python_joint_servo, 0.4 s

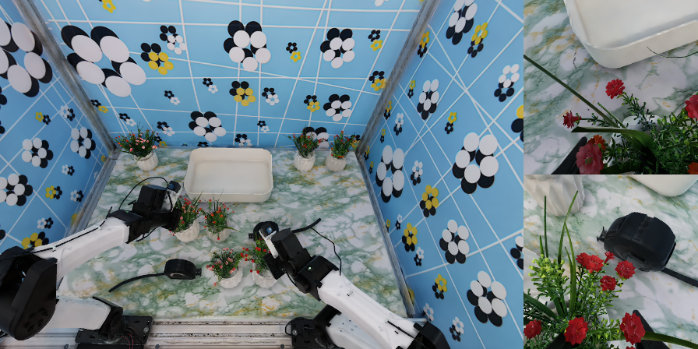R joints 40 53 27 -26 4 1, 206 -149 86, 51 33 -79, 60 -80 5, 45. L joints -19 81 44 -15 -3 1, 341 191 85, 59 -15 -79, -32 -95 -5, 44. Camera -101 -96 873, 62 -1 -78, 2 -100 3
right.servo_j([0.706, 0.931, 0.479, -0.459, 0.076, 0.012])
right.gripper.move(0.045)
left.servo_j([-0.339, 1.418, 0.765, -0.254, -0.058, 0.013])
left.gripper.move(0.044)

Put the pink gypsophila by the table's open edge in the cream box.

right.servo_j([0.706, 0.946, 0.447, -0.425, 0.074, 0.006])
right.gripper.move(0.044)
left.servo_j([-0.337, 1.443, 0.740, -0.226, -0.061, 0.008])
